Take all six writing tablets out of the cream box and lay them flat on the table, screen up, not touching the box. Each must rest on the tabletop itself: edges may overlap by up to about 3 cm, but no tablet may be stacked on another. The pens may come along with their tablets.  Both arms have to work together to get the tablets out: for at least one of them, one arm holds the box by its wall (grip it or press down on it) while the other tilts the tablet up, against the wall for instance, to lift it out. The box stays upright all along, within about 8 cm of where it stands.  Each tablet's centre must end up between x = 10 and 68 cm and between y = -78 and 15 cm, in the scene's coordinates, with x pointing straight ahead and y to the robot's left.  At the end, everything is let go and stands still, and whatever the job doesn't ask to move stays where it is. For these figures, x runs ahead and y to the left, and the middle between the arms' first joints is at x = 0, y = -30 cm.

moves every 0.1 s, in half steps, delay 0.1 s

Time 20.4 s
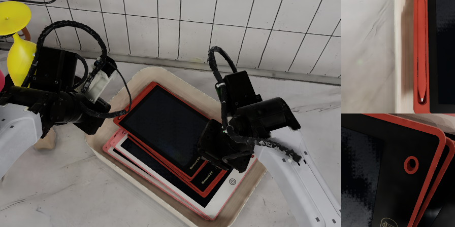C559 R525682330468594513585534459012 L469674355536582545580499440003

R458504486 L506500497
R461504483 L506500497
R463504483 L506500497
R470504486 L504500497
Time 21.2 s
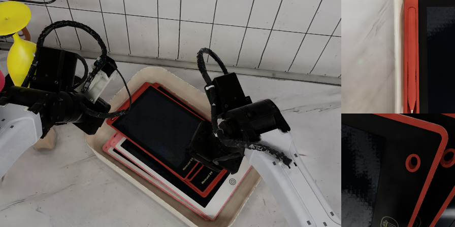C559 R521682329469594514585534460012 L469674355536582545580499440003

R477502495 L504500497
R477502495 L504500497
R477502495 L504500497
R477502495 L504500497
R477502495 L504500497
R477502495 L504502497
R479502495 L504500497
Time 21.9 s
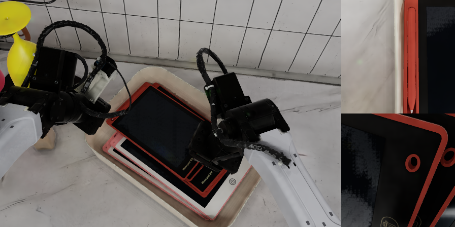C559 R521682329469594513585534460012 L469674355536582545580499440003

R479502495
R477502495
R477502495
R479502495
R479502495
R474496502501498508500
R471488508504498512500
R467484509506496515511
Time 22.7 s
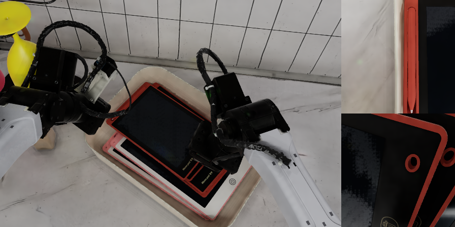C559 R521682329469594513585534460012 L469674355536582545580499440003

R463480511507494519511
R463480511509494519518
R465478511508496517512
R469480510510496513516
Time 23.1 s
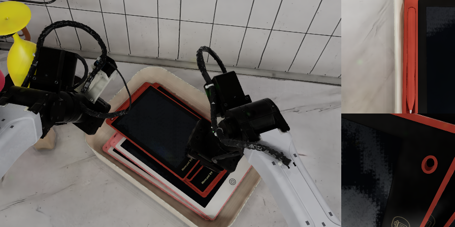C559 R519681330464592514584538461031 L469674355536582545580499440003

R475482507509496509510
R476480505512492500505
R478480505515490492500
R478478503524488483500
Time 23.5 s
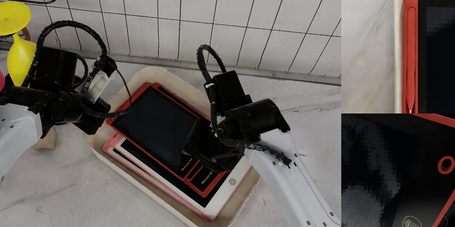C559 R517680330462591515583541462043 L469674355536582545580499440003

R476474503533486475500
R478472505543484478500
R478468505550484483500
R479464509553486489500
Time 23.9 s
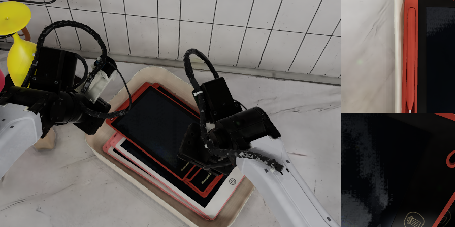C559 R517680329471593523589535471043 L469674355536582545580499440003

R482462513554490493500
R484460514554492495500
R484456516556494496500
R484454518554498497500
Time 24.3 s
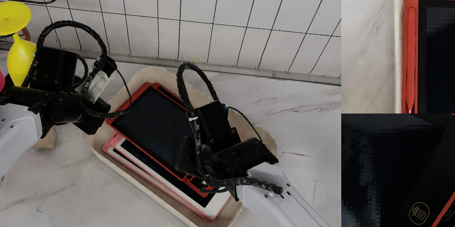C559 R516680328475588541592534482043 L469674355536582545580499440003

R486452518552502499500
R487450522542516500500
R487446524533530502500
R487442526525542505500
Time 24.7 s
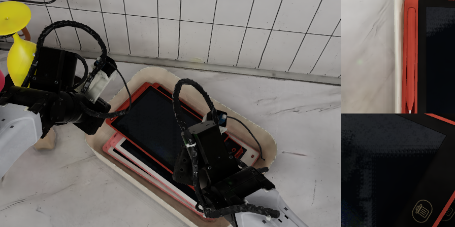C559 R516680328480580556593533486043 L469674355536582545580499440003

R488440528521552509500
R490436532520554511500
R490432532520552511500
R490432530520542513500
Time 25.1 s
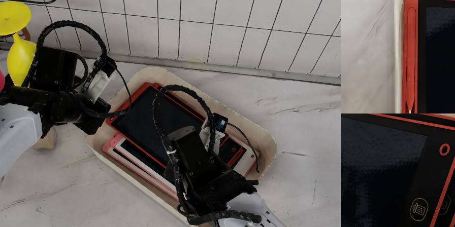C559 R515680329495579561590530468043 L469674355536582545580499440003

R490430528520536513500
R489430526520524513500
R489430524520516511500
R489432524522510511500
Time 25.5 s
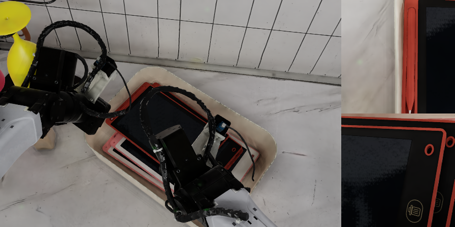C559 R516680329504579562584531456043 L469674355536582545580499440003

R487432524519508509500
R487432524519506509500
R487434524519506509500
R487438522519504509500
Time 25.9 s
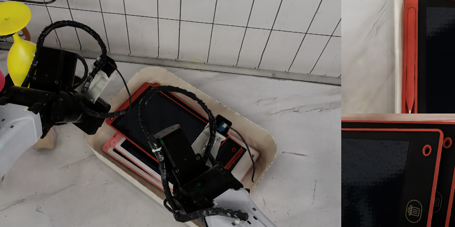C559 R516679329505578562583531454043 L469674355536582545580499440003

R487442522517502510500
R487446520517500510500
R486450518515500510500
R488456516514500510500
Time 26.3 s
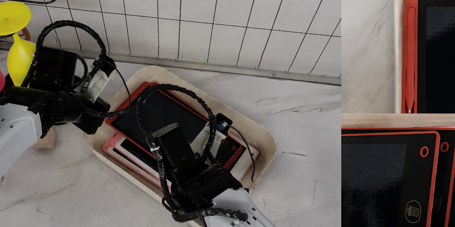C559 R516677330507577564582532453043 L469674355535582546581498441003

R487460512511498509500
R487468510509498507500
R489480508505498505500
R490496503 L504500499
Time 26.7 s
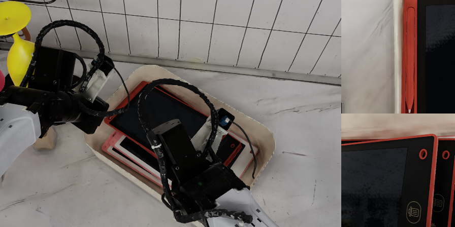C559 R515672332505573568581537454043 L468674355535582546581498442003

R492508499 L506500499
R494514497 L508500499
R495514497 L510500499
R495512497 L510500499
R495512497 L508500499
R495512497 L508500499
R495512497 L508500499
R495512497 L508500499
R495512497 L508500499
R496508501503508508500 L506500499
R494504503510520513500 L506500499
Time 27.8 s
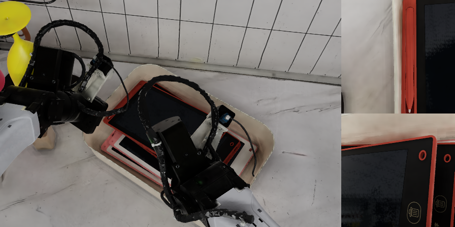C559 R515670333505572569581538455043 L468674355534582546581499442003

R493492507515526522500 L506500499
R491484509522530527500 L506500499
R487474510523522535500 L506500499
R482460513526514541500 L506500499
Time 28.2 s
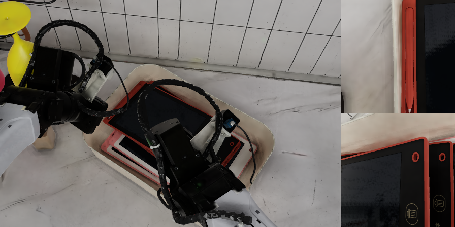C559 R516671333508570571573545448044 L468674355534582546581499442003

R476440515527502549500 L506500499
R500440502518496540500 L504500499
R529464494511494537500
R541490490507492535500
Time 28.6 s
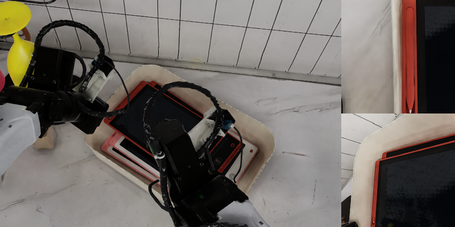C559 R505660336484556582557573461044 L468674355535582546580499441003

R553514491504494530500
R551522491504496528500
R538518495496484527500
R526508500488470528500
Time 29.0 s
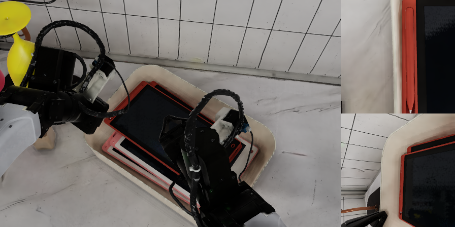C559 R506657336466544583543586472044 L468674355535582546580499440003

R520510501479458523500
R524524501470452516500
R522536495470466502500
R515558490466480488500
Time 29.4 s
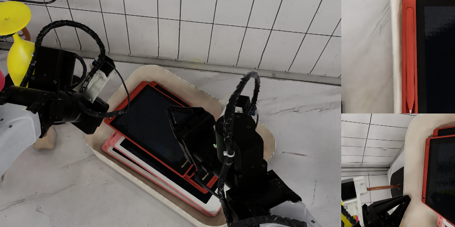C559 R507649339442534574531593481044 L468674355535582546580499440003

R518594481463494481500
R521614479463500477500
R528618482465504477500
R531612488467506478500
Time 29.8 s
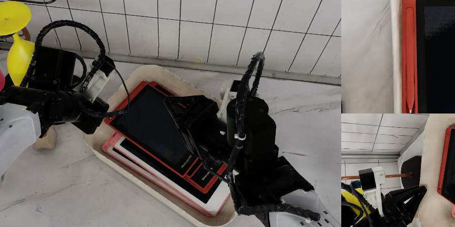C559 R505645339435533568531594483044 L468674355535582546580499440003

R531608490469508478500
R531598490471508480500
R529576490476508483500
R527552490482508488500
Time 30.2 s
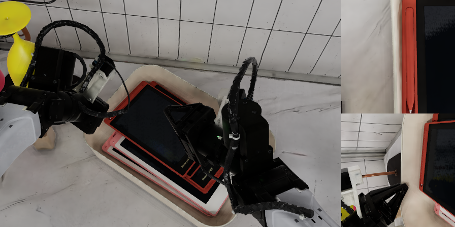C559 R506653338437541565535591477044 L468674355535582546580499440003

R519536491487506492500
R515526492491504495500
R510510497495502497500
R504502499
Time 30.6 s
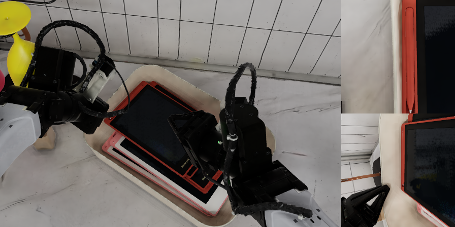C559 R508659336440548564539587470044 L468674355535582546580499440003

R500494500
R498492500
R498490500
R498490500
R498490500
R498490500
R498492500
R498492500
R498492500
R510496497494498487490 L504500497
R523500491486496472490 L505500493
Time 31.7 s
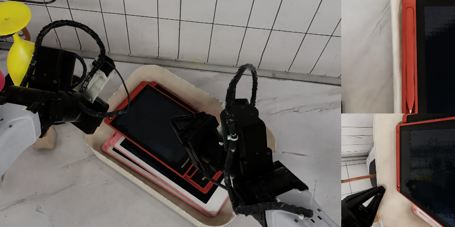C559 R509660336441550563540586469041 L468674355535582546580499440003

R532502486478494459495 L509500491
R540506482475494451500 L511502488
R547524475468494446500 L514502486
R552550469462494441500 L516502482
